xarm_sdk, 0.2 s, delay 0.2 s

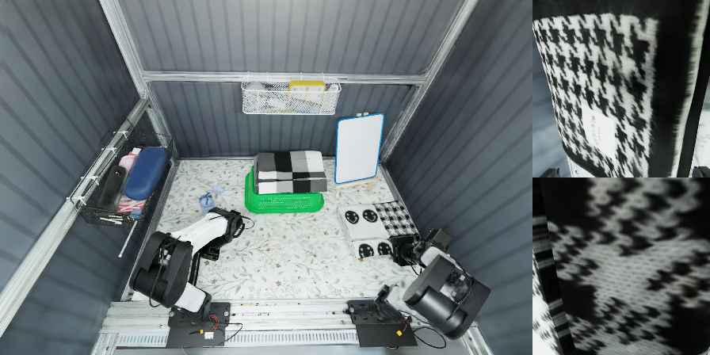R 223 -422 32, 59 6 -81, -80 -8 -59, 43. L 181 342 83, -2 70 -72, 0 -72 -70, 72. Camera -131 90 864, 65 -1 -76, -1 -100 1
right.set_servo_cartesian([223.0, -421.6, 32.1, -143.8, -0.1, -84.3])
right.set_gripper_position(404)
left.set_servo_cartesian([181.5, 341.8, 82.6, -135.7, 0.6, 0.7])
left.set_gripper_position(680)

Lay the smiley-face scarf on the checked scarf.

right.set_servo_cartesian([221.3, -415.1, 68.5, -142.6, 0.7, -84.4])
right.set_gripper_position(348)
left.set_servo_cartesian([181.5, 341.8, 82.7, -135.6, 0.6, 0.6])
left.set_gripper_position(675)
